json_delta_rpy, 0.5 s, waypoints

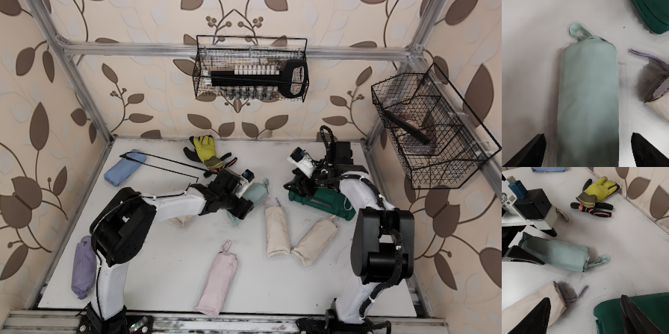R 417 -195 155, 40 71 -58, 87 -50 -2, 65. L 397 -32 46, 46 -42 -78, -67 -75 0, 78. Camera -142 -67 885, 64 1 -77, 2 -100 0

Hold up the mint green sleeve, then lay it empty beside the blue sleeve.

{"right": {"position": {"x": 0.6, "y": 0.0, "z": 0.4}, "rotation": {"roll": 0.0, "pitch": -0.2, "yaw": 0.0}}, "left": {"position": {"x": -2.8, "y": 0.8, "z": -27.1}, "rotation": {"roll": 1.3, "pitch": 0.8, "yaw": 0.4}}}
